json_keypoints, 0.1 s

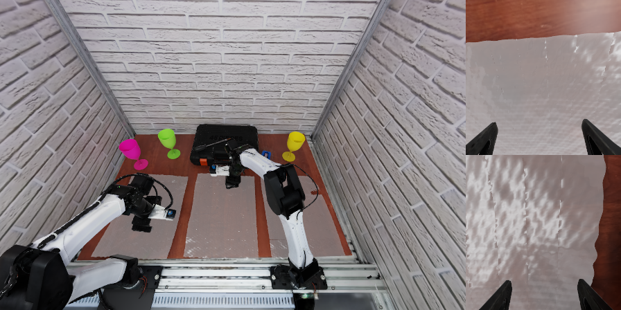R 398 -41 35, 0 32 -95, 100 -1 -1, 67. L 203 267 68, 7 -4 -100, -99 10 -8, 89. Camera -52 -54 805, 63 -1 -78, 0 -100 1
{"right": {"points": [398.5, -79.6, 148.6, 354.8, -40.4, 35.2, 441.9, -41.6, 34.7]}, "left": {"points": [194.0, 271.8, 187.2, 148.7, 272.1, 63.5, 257.0, 261.2, 71.9]}}

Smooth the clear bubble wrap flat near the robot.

{"right": {"points": [395.3, -80.0, 170.0, 354.5, -38.6, 56.2, 441.9, -39.8, 58.1]}, "left": {"points": [198.8, 306.2, 174.1, 145.3, 316.1, 53.9, 254.0, 303.2, 54.3]}}
